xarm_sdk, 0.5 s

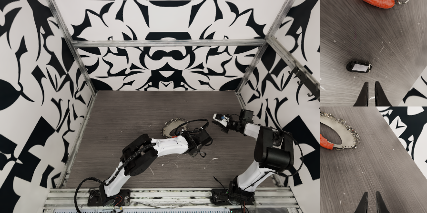R 400 -285 97, 58 65 -50, 81 -41 41, 13. L 252 -156 54, 38 -33 -86, 62 -61 50, 11. Camera -128 61 899, 63 -1 -78, -1 -100 1
right.set_servo_cartesian([399.9, -285.3, 97.3, 140.3, -49.7, 95.6])
right.set_gripper_position(118)
left.set_servo_cartesian([251.5, -155.6, 54.0, 149.9, -1.3, 46.4])
left.set_gripper_position(101)

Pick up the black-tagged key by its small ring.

right.set_servo_cartesian([399.9, -285.2, 97.3, 140.3, -49.7, 95.6])
right.set_gripper_position(119)
left.set_servo_cartesian([252.8, -153.1, 51.4, 150.4, -2.2, 46.4])
left.set_gripper_position(107)
